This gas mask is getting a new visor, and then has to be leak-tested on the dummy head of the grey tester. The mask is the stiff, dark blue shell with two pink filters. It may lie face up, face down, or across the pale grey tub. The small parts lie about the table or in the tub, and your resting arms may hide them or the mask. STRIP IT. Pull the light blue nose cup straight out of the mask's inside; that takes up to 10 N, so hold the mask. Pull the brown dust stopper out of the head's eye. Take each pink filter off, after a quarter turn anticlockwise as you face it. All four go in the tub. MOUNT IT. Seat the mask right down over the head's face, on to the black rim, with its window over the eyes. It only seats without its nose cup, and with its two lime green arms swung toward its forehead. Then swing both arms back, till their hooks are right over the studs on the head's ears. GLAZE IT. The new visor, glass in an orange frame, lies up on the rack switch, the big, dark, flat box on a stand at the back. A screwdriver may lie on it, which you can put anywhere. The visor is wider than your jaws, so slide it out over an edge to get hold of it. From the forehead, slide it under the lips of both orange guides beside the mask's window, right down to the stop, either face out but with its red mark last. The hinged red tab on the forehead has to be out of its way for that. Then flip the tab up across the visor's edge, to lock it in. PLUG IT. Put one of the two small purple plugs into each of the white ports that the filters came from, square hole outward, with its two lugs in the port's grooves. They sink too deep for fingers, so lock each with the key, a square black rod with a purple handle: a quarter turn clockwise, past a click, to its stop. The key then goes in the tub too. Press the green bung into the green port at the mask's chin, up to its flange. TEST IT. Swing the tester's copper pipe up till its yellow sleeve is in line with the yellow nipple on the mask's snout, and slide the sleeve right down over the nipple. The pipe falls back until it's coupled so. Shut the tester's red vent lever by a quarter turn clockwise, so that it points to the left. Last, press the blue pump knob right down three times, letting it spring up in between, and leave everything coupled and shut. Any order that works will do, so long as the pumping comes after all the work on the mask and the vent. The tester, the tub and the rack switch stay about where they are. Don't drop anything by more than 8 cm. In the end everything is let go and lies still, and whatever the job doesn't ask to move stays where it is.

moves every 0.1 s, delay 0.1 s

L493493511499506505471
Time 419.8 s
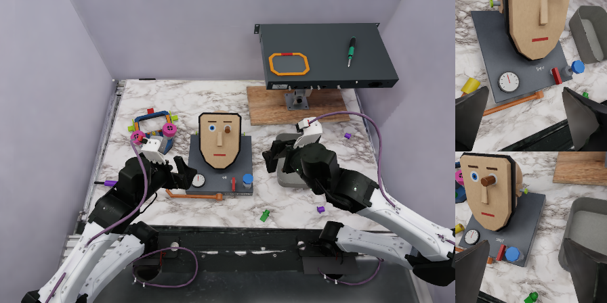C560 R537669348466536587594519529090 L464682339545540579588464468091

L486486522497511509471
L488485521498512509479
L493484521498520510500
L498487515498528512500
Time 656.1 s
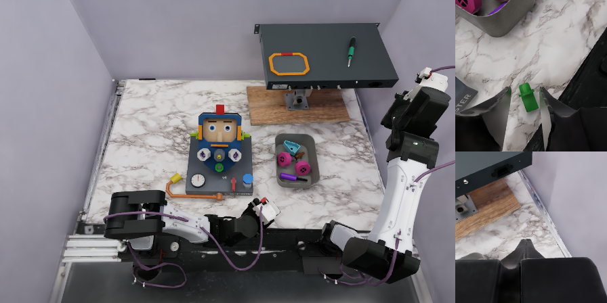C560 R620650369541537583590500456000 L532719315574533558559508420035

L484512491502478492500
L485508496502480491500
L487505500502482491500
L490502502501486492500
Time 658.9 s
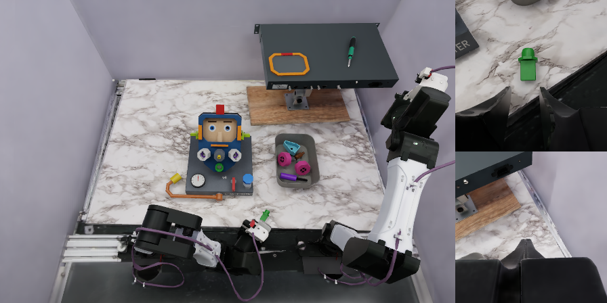C560 R620650369541537583590500456000 L528732308555523580581507442035

L537503487503510496500
L537504486503511496500
L537504486503511496500
L536507486503512497500
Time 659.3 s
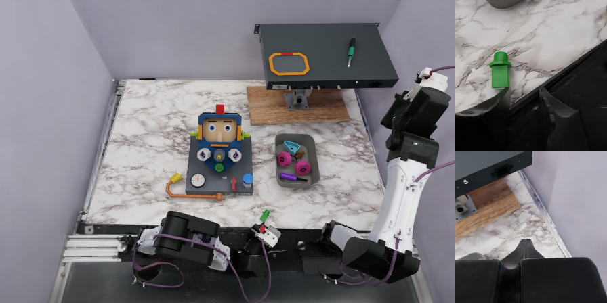C560 R620650369541537583590500456000 L537734306559519579579507439035

L534511485503512499500
L533515485503513501500
L533518484503514502500
L533522483503515504500
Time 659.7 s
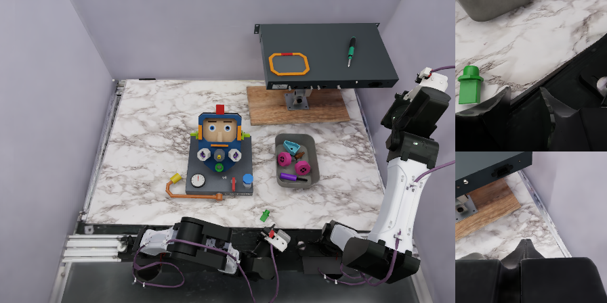C560 R620650369541537583590500456000 L546734304562512578578506438036

L532527483503516505500
L523527485503515507500
L513527488502514508500
L504527491501512510500
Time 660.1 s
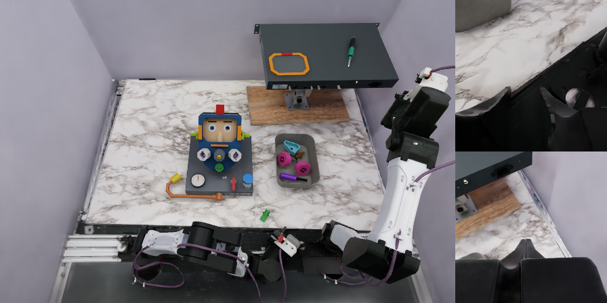C560 R620650369541537583590500456000 L554734301565507575575503434036

L502527492501511510500
L501527492501511511500
L501527493501510511500
L500526493501510511500
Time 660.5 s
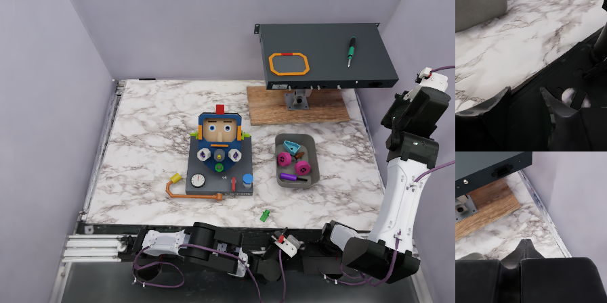C560 R620650369541537583590500456000 L555734301567506574574502433036

L500526493501510511500
L500526493501510511500
L500525494501509511500
L499525495501508511500
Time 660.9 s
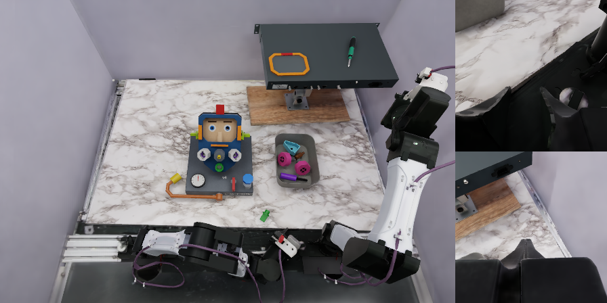C560 R620650369541537583590500456000 L555734301568506573573502432036

L499525495501508511500
L499525495502508511500
L499525495502508511500
L499525495501508511500
L499524495501508511500
L498525495502508511500
